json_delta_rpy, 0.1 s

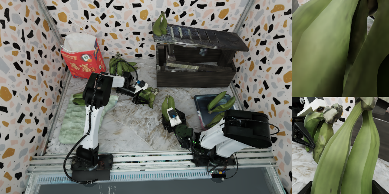R 217 -93 105, 94 28 -19, 32 -92 24, 74. L 349 11 51, -30 -92 -27, -95 27 13, 60. Camera -179 46 851, 56 -2 -83, -3 -100 0

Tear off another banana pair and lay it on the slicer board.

{"right": {"position": {"x": 0.1, "y": -0.1, "z": 0.6}, "grip": 0.72}, "left": {"grip": 0.58}}
